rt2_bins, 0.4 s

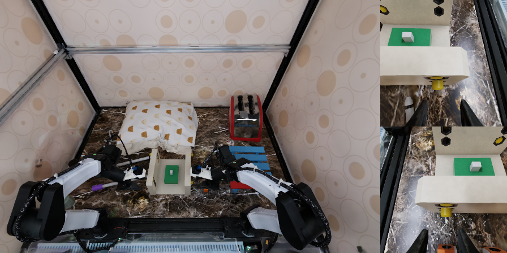R 170 -100 94, -1 72 -70, 100 0 -2, 39. L 170 164 85, -5 -70 -71, -100 4 3, 40. Camera -151 -56 866, 64 -1 -76, -1 -100 0

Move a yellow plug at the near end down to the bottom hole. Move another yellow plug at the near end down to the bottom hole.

0 128 136 126 127 128 128 148 128 120 127 129 128 128 148
